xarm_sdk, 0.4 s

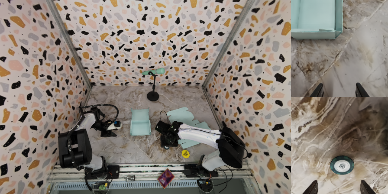R 144 -106 47, 0 1 -100, 2 -100 -1, 56. L 220 248 85, 1 -60 -80, -100 -3 2, 41. Camera -129 63 868, 65 -3 -76, -2 -100 2
right.set_servo_cartesian([144.1, -105.9, 47.0, -179.5, -0.2, 1.3])
right.set_gripper_position(518)
left.set_servo_cartesian([220.3, 248.0, 84.6, 178.9, -37.2, -87.6])
left.set_gripper_position(375)

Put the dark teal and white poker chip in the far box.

right.set_servo_cartesian([147.1, -105.0, 23.3, -179.0, -0.2, 1.6])
right.set_gripper_position(524)
left.set_servo_cartesian([220.4, 247.8, 84.7, 178.9, -37.3, -87.6])
left.set_gripper_position(372)
